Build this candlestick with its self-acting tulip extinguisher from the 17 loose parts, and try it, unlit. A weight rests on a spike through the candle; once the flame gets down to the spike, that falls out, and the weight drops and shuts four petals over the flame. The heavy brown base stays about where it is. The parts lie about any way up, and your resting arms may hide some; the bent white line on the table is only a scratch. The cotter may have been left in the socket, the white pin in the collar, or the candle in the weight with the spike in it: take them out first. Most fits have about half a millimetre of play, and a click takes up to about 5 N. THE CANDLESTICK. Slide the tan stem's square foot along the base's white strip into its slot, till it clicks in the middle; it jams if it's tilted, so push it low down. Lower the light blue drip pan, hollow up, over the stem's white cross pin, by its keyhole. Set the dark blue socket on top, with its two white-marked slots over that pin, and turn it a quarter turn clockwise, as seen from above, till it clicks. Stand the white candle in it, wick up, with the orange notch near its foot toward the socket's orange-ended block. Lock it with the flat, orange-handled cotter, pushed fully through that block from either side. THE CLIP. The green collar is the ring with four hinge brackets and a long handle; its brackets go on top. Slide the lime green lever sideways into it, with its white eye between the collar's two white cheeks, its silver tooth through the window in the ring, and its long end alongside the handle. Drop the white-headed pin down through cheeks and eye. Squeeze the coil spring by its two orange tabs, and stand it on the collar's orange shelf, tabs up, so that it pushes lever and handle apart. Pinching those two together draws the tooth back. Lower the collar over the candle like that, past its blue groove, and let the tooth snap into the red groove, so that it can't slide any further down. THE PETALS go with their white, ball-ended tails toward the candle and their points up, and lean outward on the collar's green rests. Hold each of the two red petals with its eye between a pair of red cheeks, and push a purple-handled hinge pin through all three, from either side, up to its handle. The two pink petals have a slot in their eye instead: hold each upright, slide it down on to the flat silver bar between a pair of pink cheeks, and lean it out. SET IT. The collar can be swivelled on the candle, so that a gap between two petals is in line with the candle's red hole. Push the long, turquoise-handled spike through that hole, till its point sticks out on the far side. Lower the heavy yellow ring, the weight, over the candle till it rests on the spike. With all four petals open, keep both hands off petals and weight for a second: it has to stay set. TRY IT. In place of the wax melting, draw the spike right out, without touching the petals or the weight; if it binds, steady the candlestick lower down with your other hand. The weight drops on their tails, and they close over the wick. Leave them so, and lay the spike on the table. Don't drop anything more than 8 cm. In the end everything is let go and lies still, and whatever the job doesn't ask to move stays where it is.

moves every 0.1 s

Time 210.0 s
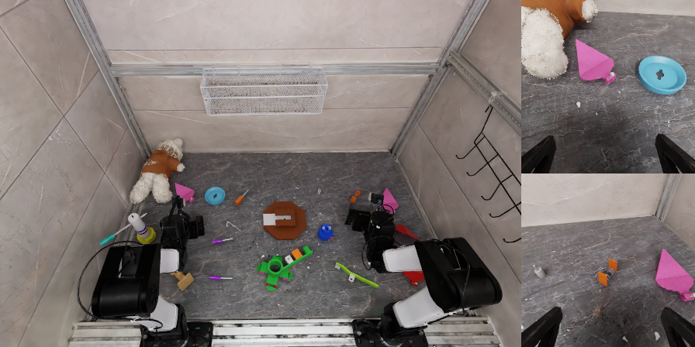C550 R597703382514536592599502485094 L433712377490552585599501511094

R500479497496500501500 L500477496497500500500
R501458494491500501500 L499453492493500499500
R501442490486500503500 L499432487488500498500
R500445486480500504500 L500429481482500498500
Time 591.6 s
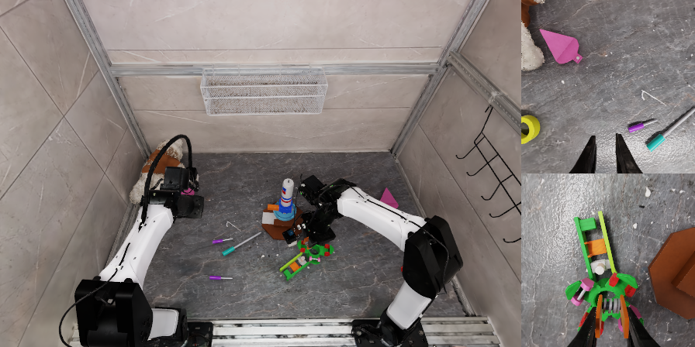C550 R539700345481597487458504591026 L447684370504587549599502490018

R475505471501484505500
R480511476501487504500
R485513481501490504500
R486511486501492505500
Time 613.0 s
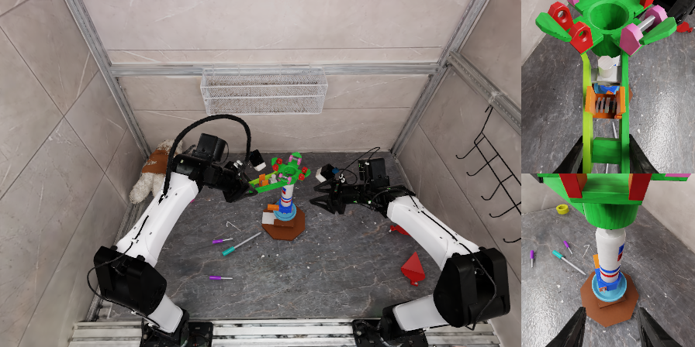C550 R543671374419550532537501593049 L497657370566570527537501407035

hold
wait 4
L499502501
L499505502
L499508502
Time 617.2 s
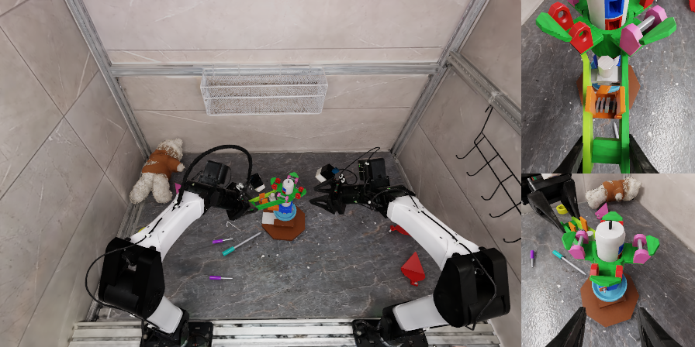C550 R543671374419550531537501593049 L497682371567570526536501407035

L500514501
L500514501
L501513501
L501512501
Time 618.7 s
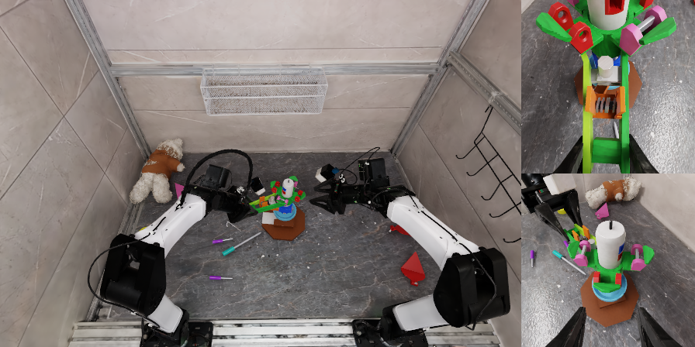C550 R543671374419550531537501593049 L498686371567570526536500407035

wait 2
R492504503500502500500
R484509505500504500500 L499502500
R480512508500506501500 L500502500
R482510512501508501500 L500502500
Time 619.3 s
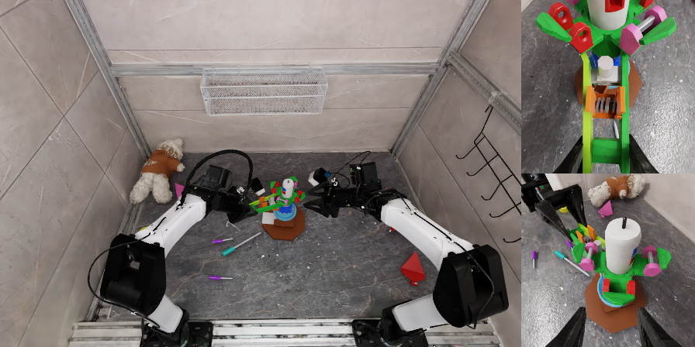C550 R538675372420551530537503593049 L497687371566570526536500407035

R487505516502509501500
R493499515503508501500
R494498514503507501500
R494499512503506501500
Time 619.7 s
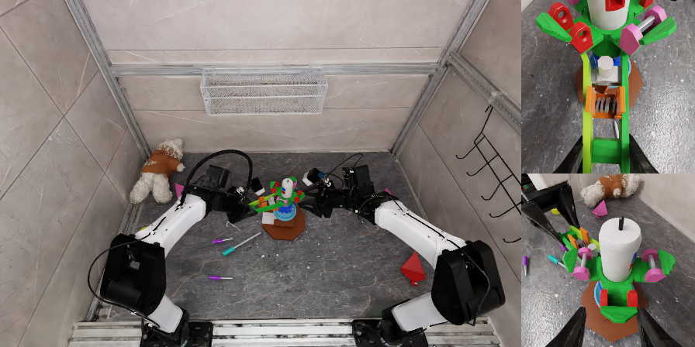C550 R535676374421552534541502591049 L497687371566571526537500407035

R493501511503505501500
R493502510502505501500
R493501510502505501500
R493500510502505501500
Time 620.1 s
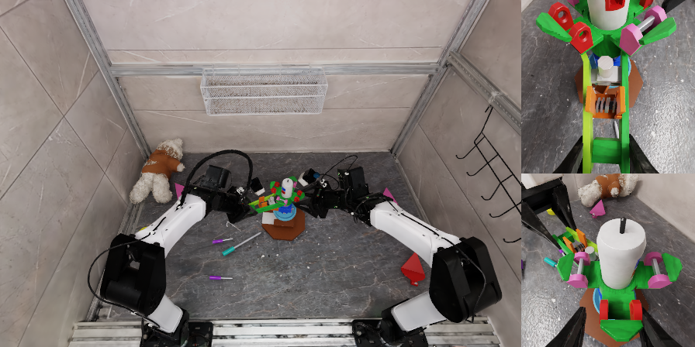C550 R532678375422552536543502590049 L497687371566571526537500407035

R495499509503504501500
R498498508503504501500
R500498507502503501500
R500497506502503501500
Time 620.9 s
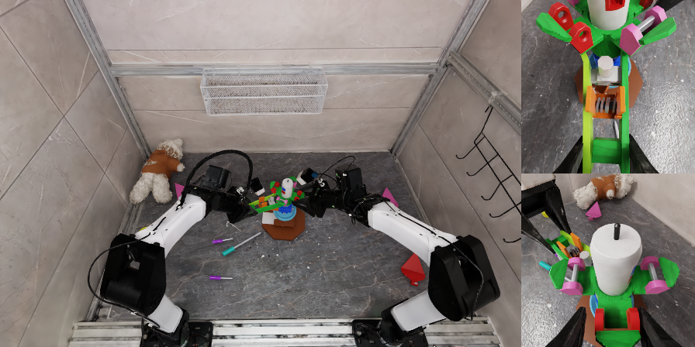C550 R531678377423551539546501589049 L497687371566571526537500407035

R500498503
hold
hold
hold
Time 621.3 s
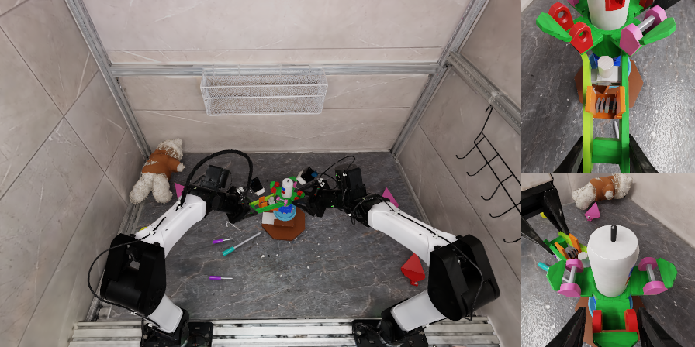C550 R531678377423550540546501589049 L497687371566571526537500407035

R500499500501500500475
R500499500501500500475
R500499500500500500486
R499499499500499501491
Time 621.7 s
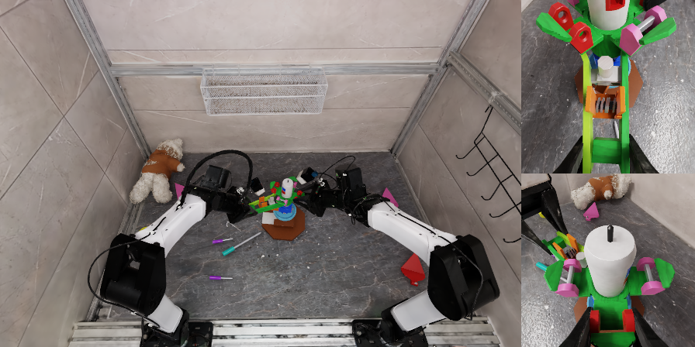C550 R531678377424551540547501588034 L497687371566571526536500407035

R499499499500499501491
R499499499500499501491
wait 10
L500500501500500500524
L500500501500500500524
L500500499500500500516
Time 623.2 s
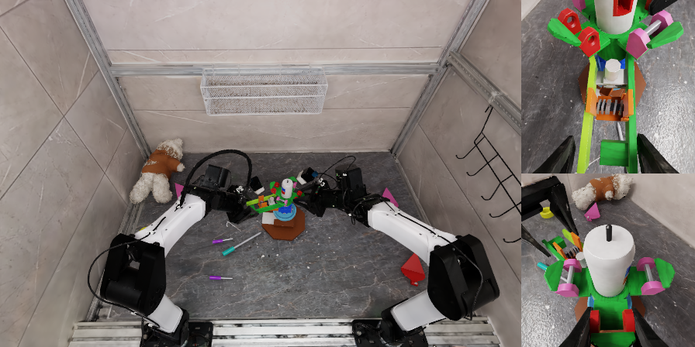C550 R531678377423550540546501589034 L497686372566570528537502407057

L500502496
L500502496
L500502496
L500502496
L500502496
L500502496
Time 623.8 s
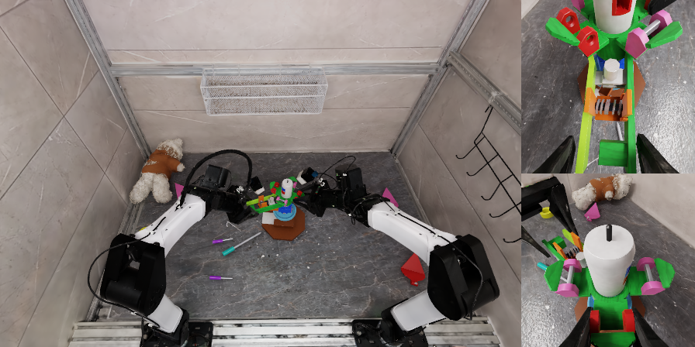C550 R531678377423550540546501589034 L497686372566570527537501407057

L500502497
L500501498
hold
hold
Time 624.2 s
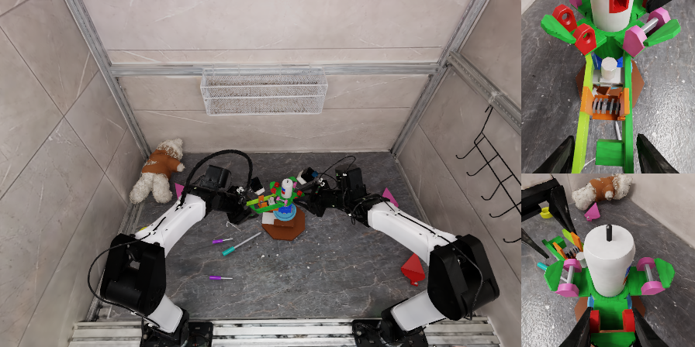C550 R531678377423550540546501589034 L497687371566570527537500407057

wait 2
L494493497
L489486495
L476486490501501499500
L465485488503503497500
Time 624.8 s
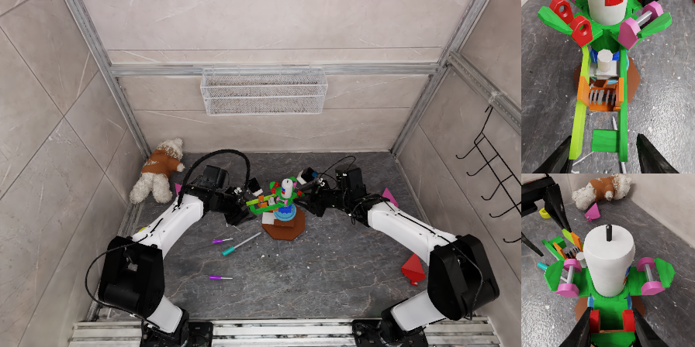C550 R531678377423550540546501589034 L495686369566571525537499407057

L471488489503503497500
L474503488502505497493
L476516487502506496493
L471523485502507495495
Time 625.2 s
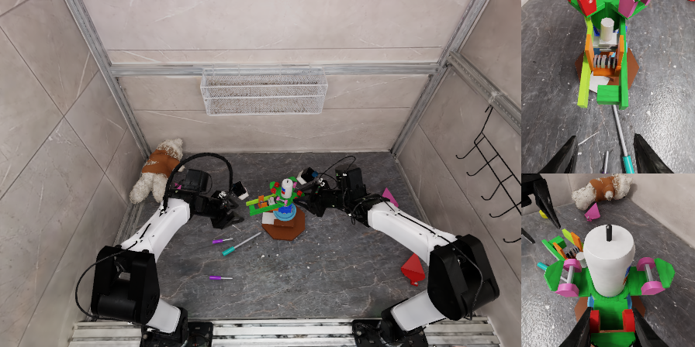C550 R531678377423550540546501589034 L484688366569569524535497407052

R500499499500505500490 L467523488504506495493
R499499498500509500490 L469519491506507494494
R499499496500513500490 L472519490506508494500
R498499496500515499490 L472523490506508494494
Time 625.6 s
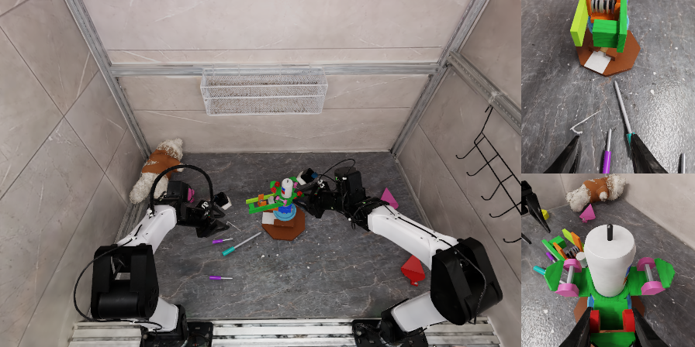C550 R531678377426550545552501585034 L472696363572565524533498406044

R498499496500516500490 L472527488504509494494
R498499496499516500490 L472528487503509494500
R498499496499517500490 L472527486503509494500
R498499496499517500490 L473527484503508494500
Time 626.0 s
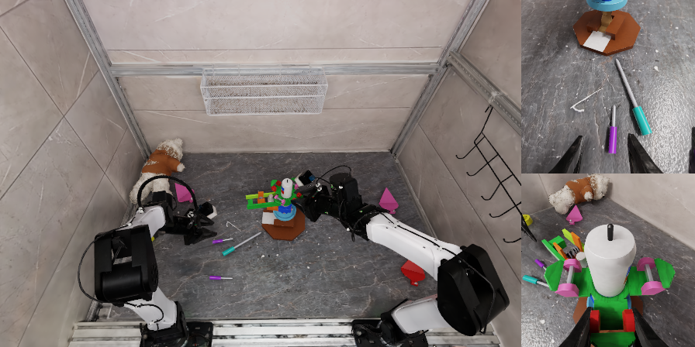C550 R530678376434550556564500577034 L462705361576562522529499404040

R499499496499517501490 L475526483503508493500
R498499496499519501490 L489525486502507494500
R498499496499520501490 L502523490502506495500
R499499497499516501490 L508514494502505496500
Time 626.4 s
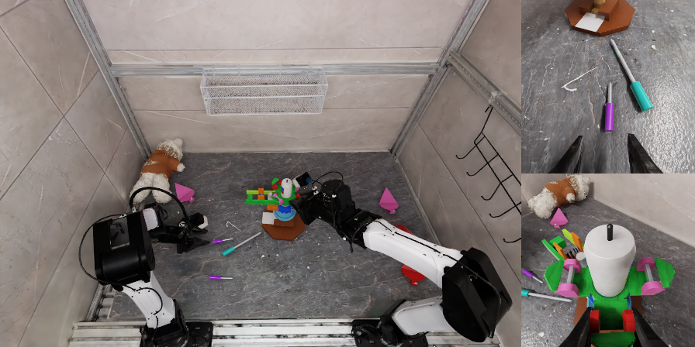C550 R529678375444550566576500565034 L457714358579559519525499403040

R499499497500517501490 L507506497502503497500
R498499496500519502490 L503501500501502497500
R498499496500522502490 L502500499500501497500
R498499496500524502490 L503500498499501497500
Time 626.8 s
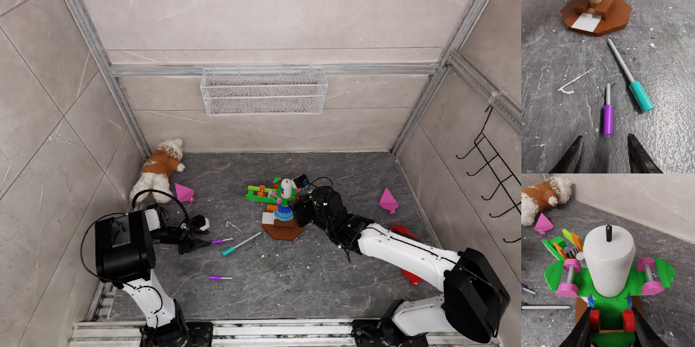C550 R528678374456550574586499551034 L457715358579558519523501403040

R497499498499524502490 L502500498499500497500
R496499499499525502490 L502500498
R496498500499525501490 L501499498
R497498499499525502490 L501500498
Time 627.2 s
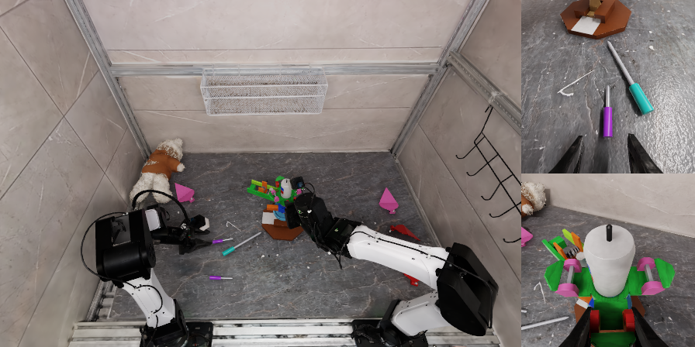C550 R527678373473550582595499532034 L458714358580556519523501403040

R497498499499525502490 L500500498
R497498498500525502490 L500501498
R496498498500525502490 L500501498
R497498499500525502490
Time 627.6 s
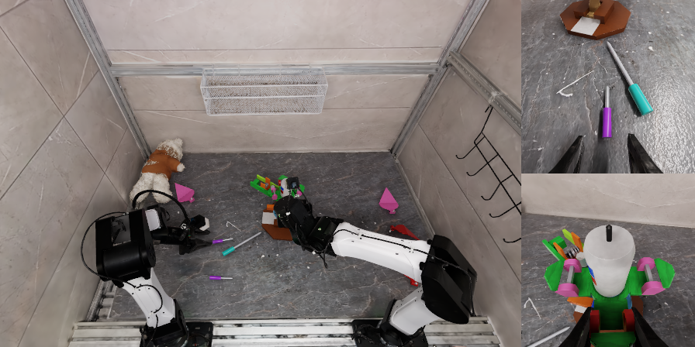C550 R525678373492550586599499510034 L458715358581556519523500403040

R497498499501525502490
R496498499501525502490
R498498498502518502490
R501498498502512502490
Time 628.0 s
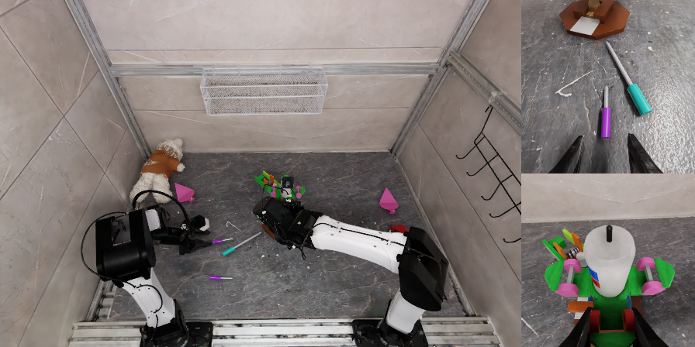C550 R523678373509551586600498491034 L458715357581556519523500403040

R502498498502506502490
R501498499501504501490
R500498499
R499498499
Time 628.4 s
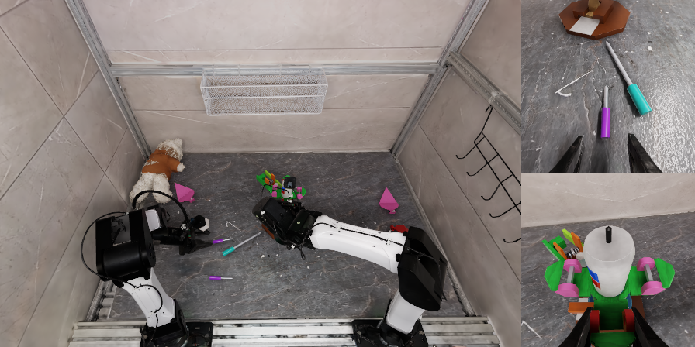C550 R524678373510551585599502487034 L458715357581556519523500403040

R499498499
hold
hold
hold
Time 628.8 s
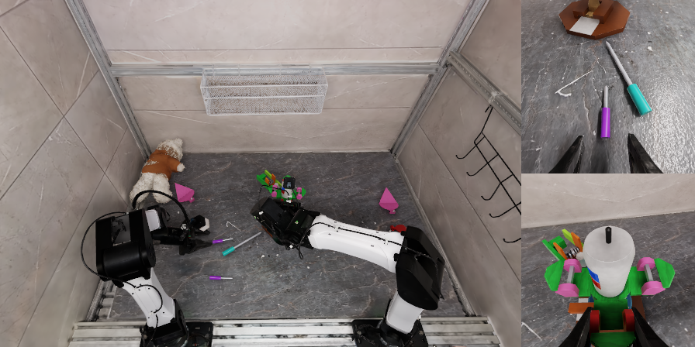C550 R523678372512551585599501486034 L458715357581556519523500403040

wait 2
R502499500501496499490
R504499501501492499490
R504499501501492500519
R504499500500494500519
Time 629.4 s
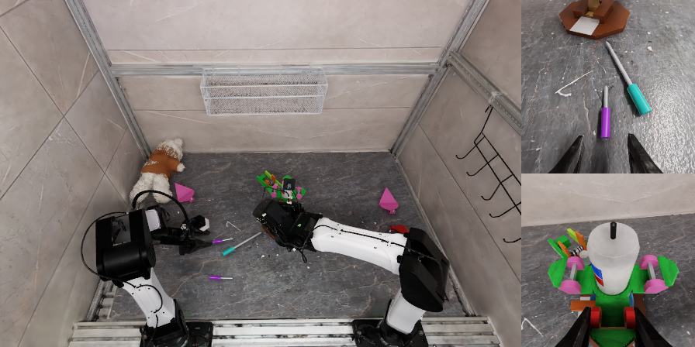C550 R522679372507550586600503491045 L458715357581556519523500403040

R505498502500496499514
R509499502500499497500
R512499501500499496500
R513499501500500496500
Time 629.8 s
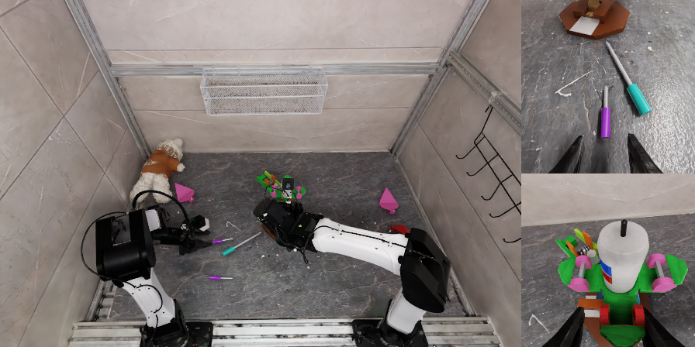C550 R521678372504550586600504493052 L458715357581556519523500403040

R511499501500500497500
R508498502
R506499503
R505500502
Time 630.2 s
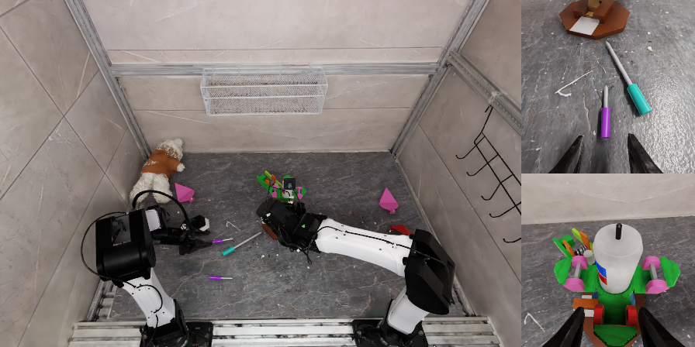C550 R523678372504550586600502494052 L458715357581556519523500403040

R503501501
hold
hold
hold
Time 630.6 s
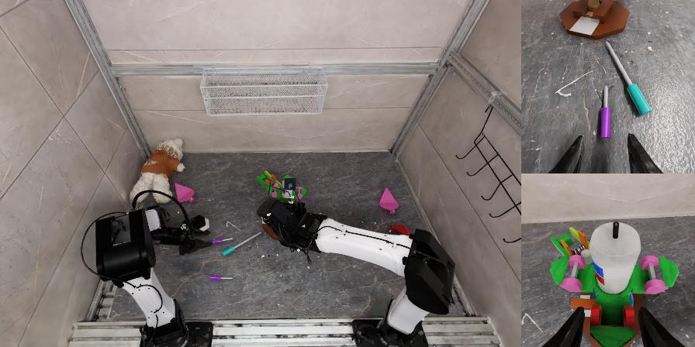C550 R523678372505551586600501494052 L458715357581556519523500403040

hold
L504507502
L507512503
L508515505
L509514506
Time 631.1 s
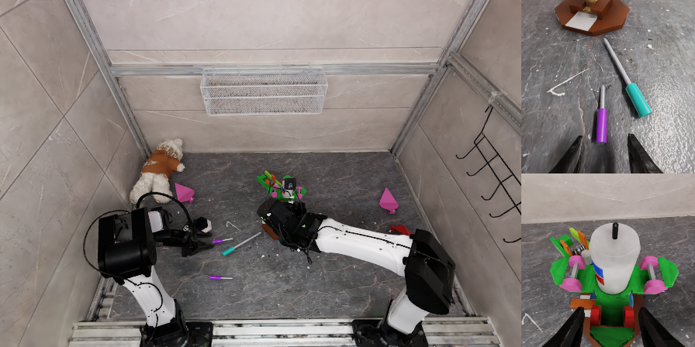C550 R524678372505550586600501494052 L460718357581556517523497403040

L507511508503500501500
L507509508503500501500
L504505507503500501500
L504505507503500501500
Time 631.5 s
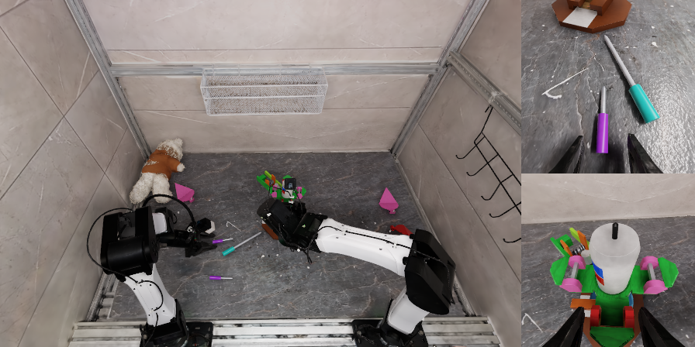C550 R524678372505550586600501494052 L462720358581556518523498403040

L504506506
L506508505
L506508505
L504505505
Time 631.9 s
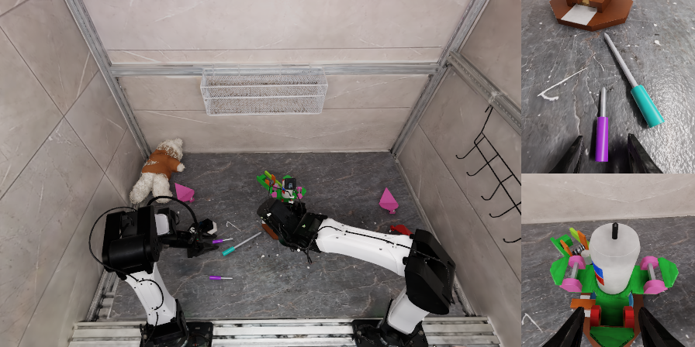C550 R524678372505550586600501494052 L463722358581556518523498403040

L502503506
L501501505
L501501504
L501501503
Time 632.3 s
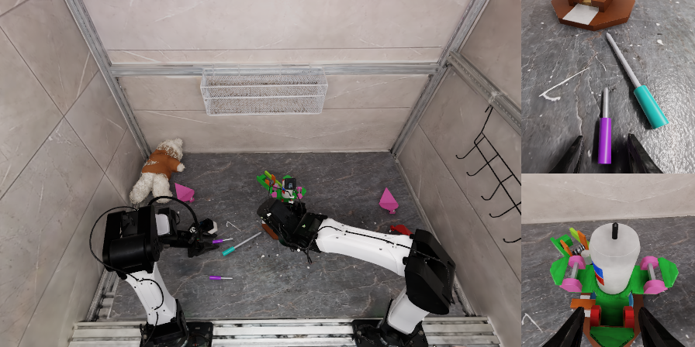C550 R524678372505550586600501494052 L463723358580556519523499403040

L501501503
L501501502
hold
hold
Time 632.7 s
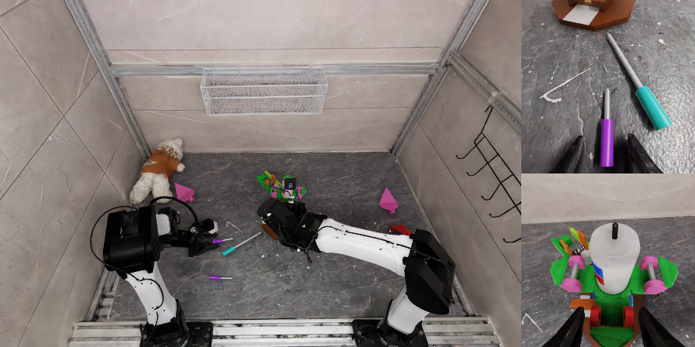C550 R524678372505550586600501494052 L464723359580556519523500403040

hold
hold
hold
L500500500500500500460
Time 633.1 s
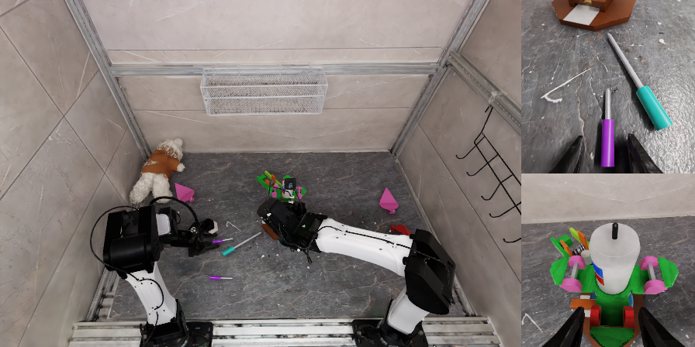C550 R524678372505550586600501494052 L464723359580556519523501403029

L500500500500500500460
L500500500500500500484
L500500500500500500491
L500500500500500500491
L500500500500500500491
R499495492 L500489500
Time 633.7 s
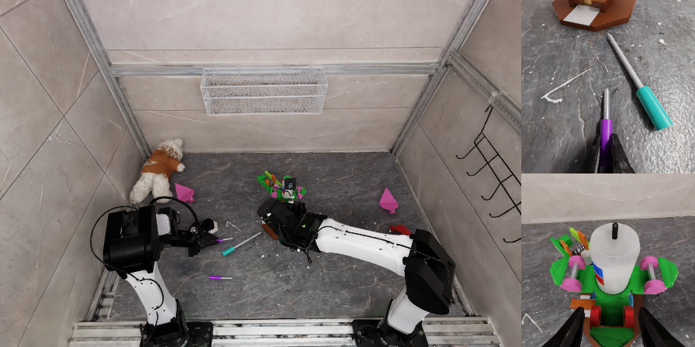C550 R524678372505550586600501494052 L464723359580556519523501403010

R497490483 L500479500
R500488478 L509467503500502500491
R502486476500500501500 L517457509501504499491
R504487478 L521454512502505499491
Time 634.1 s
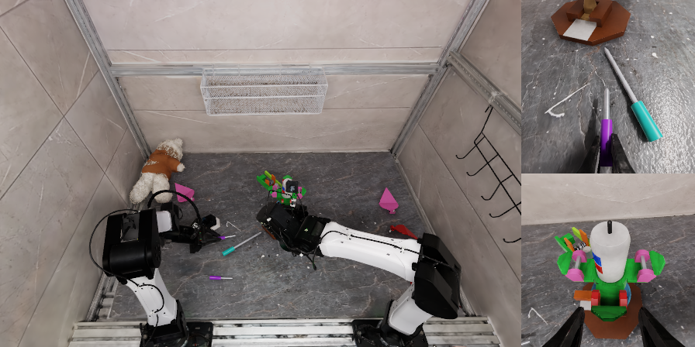C550 R524675367504550586600503493052 L467716360581556516519500402010

R513493481498501503500 L524456512501506498491
R520500483497502504500 L525458510499506497491
R525506483496502505500 L528457511499506496491
R529510484495503507500 L529455511500506496491
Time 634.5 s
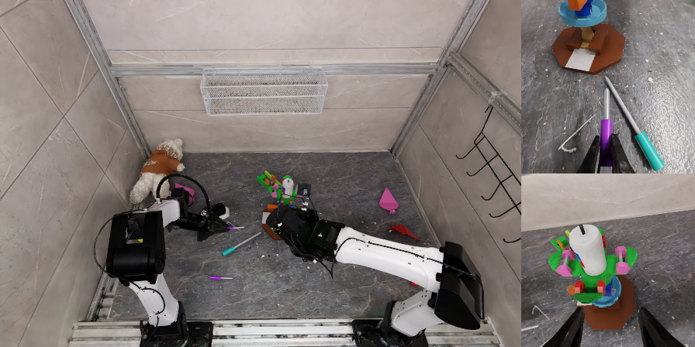C550 R531672362503550587599509491052 L476706364582556509511500401010

R531514486494503509500 L529454510500506495491
R534516488494504511500 L529452510500506495491
R535518493494505512494 L529451510500506495491
R533518497495506514494 L529453510499507494491
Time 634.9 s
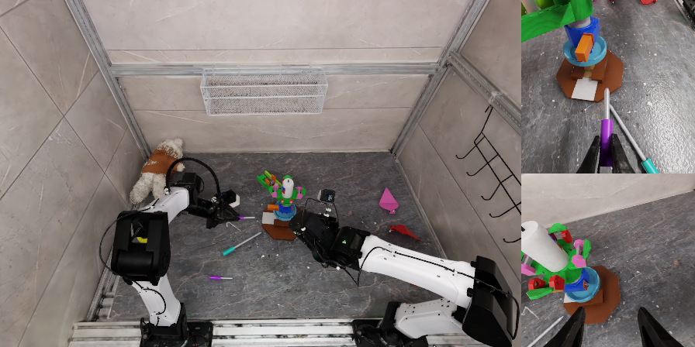C550 R545675359505553585597518483049 L485694368584554504503502400010

R531518500496507514500 L529456509498507494491
R529518501496508514500 L529459508497507494491
R528518501497508515500 L529462507496507495491
R526518502497508515500 L529462506496507495491
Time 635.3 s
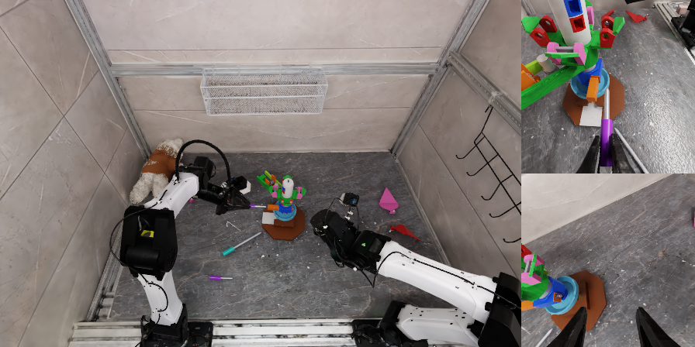C550 R557679360508555583592528472047 L493685372585552498496502400010

R527519501498508515494 L527469503496505496491
R528520501498508516494 L525477499496503496491
R523519500499507514500 L520484497496502497491
R523519501499507515500 L513488499498501497491
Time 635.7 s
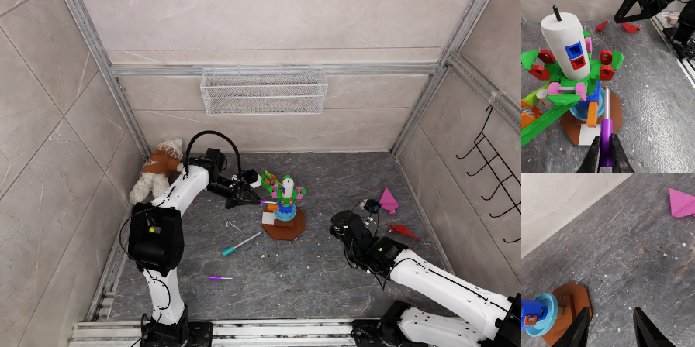C550 R571686360513557581581541459042 L502679373586551491490499400010

R523520503499507516500 L506489503500500497491
R521519503499507515500 L502490503500499497491
R521520503499506515495 L501490503501499497491
R520520504500506517495 L501490504501500497491
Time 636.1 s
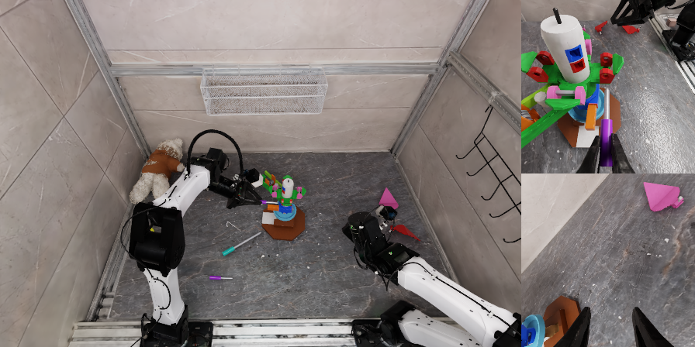C550 R583692360516559579569551449039 L503678372586551491491497400010

R519518504500505515500 L501490504502500497491
R518518502501505516500 L501491503502500497491
R519517502502505517500 L500494502
R517515502502504515500 L500496501
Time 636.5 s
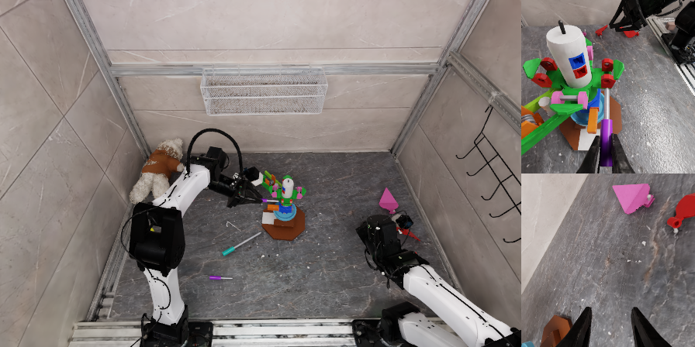C550 R594698359519561577554559440038 L504677373587549491491498400010

R518514502503504515495 L500497501
R519514504504504516495 L500497501
R518512503504504515500 L500498501
R519511503505504515500 L500498501
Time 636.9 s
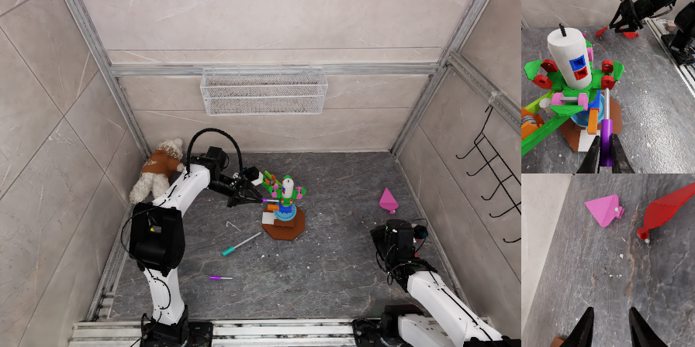C550 R605703358521562576538566436034 L504676373587549491490498400010

R520510504506504515500
R519509504505503514500
R520509502506503514500
R521508501507503514500
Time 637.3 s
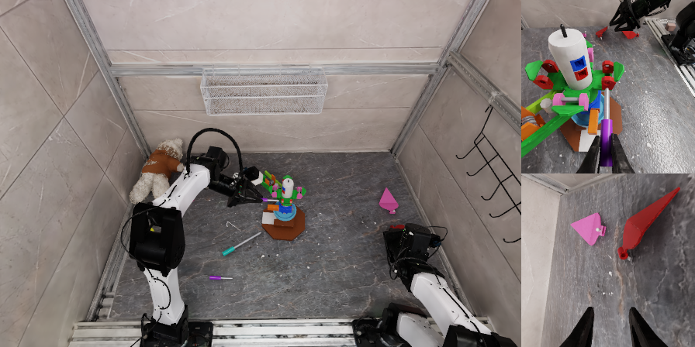C550 R616706356523561576521573435034 L504676373587549491490499400010

R519507500507503513500
R516506499508502512500
R512503500508500511500
R511502499508500509500
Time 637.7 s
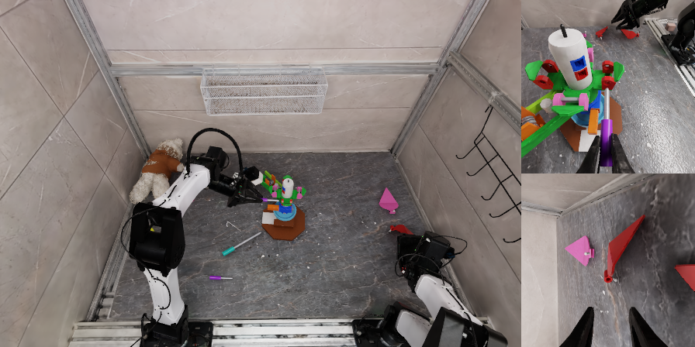C550 R626709353526560576506578437034 L504676373587549491490499400010

R508501501507499508500
R504501502507497507500
R499501504505496505500
R496503507504495504500
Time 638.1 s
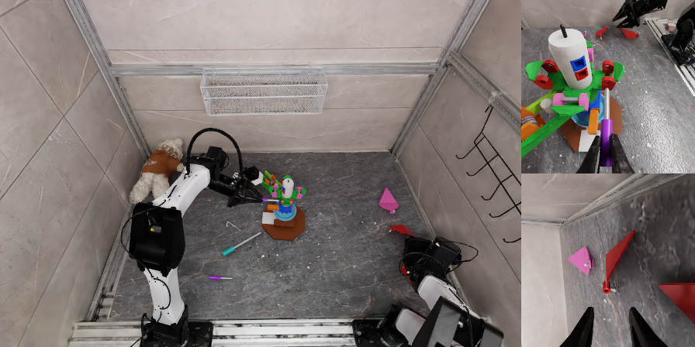C550 R630709352526557578500580441034 L504676373587549491490499400010

R495503510503495503500
R498505510503496503500
R500505510503497503500
R501503511504497502500
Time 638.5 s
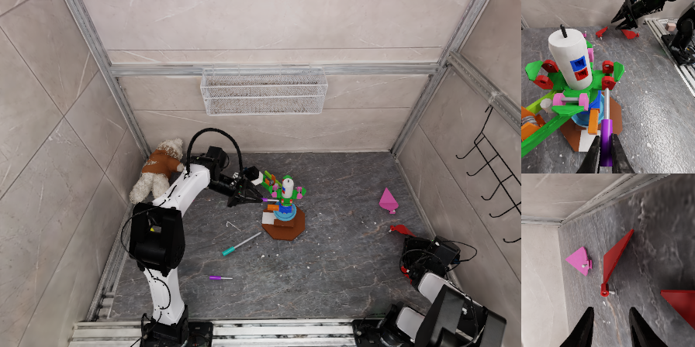C550 R631712353524558578498580441034 L504676373587549491490499400010

R500502511504497502500
R499499510504497501500
R497498508504497501500
R496497507503496501500
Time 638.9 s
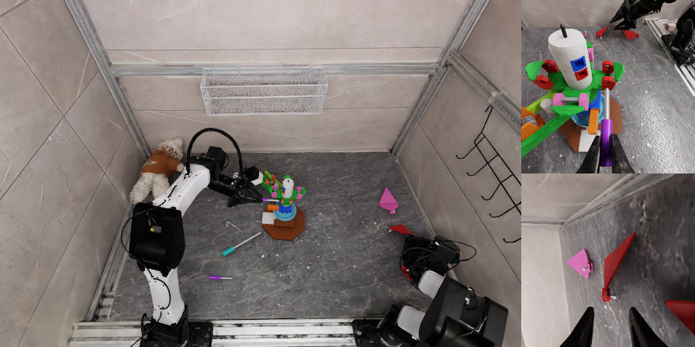C550 R632712355525557579497582442034 L504676373587549491490499400010

R496499505502496501500
R495500504501496501500
R495500504501496501500
R495500504501496501500
